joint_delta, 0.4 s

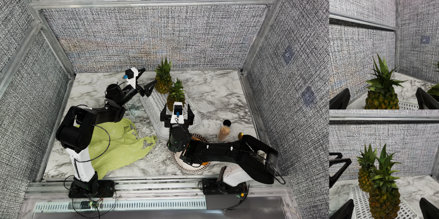R joints 62 79 32 54 66 -5, 285 -93 267, 100 -7 5, -7 -100 -2, 92. L joints -22 109 58 67 29 -7, 449 33 287, 60 -77 23, -79 -61 -1, 92. Camera -183 -37 961, 55 0 -84, -2 -100 -1

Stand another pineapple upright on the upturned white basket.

R503491511487500492501 L503508493498504498501
